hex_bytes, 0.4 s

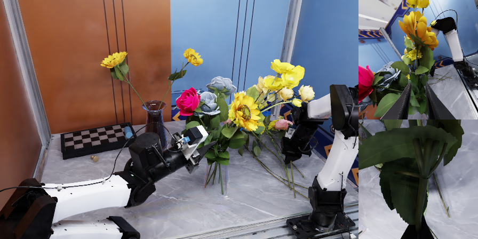R 419 673 910, -15 97 21, 97 18 -14, 1. L 82 425 671, 83 -20 51, 54 51 -67, 30. Camera 721, 0 48 88, 100 0 0

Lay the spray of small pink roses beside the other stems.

7FD8018097ED80C7F8FFF800800800800800800AEF
